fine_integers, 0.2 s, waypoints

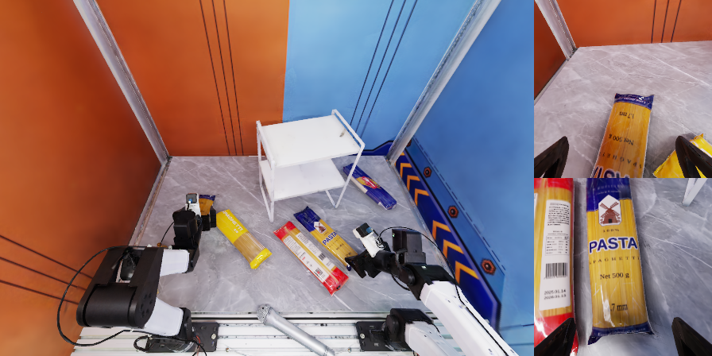R 224 -246 72, 54 37 -76, 55 -83 -1, 85. L 387 322 91, 92 14 -37, 11 -99 -10, 96. Camera -54 57 792, 65 0 -76, 0 -100 -1
22378,-24613,7235,-26478,-7925,-9718,8531,38696,32159,9072,-24886,-499,-16741,9628

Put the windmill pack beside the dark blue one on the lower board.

21809,-23885,7379,-26134,-8596,-9577,8500,38698,32159,9075,-24885,-500,-16743,9627
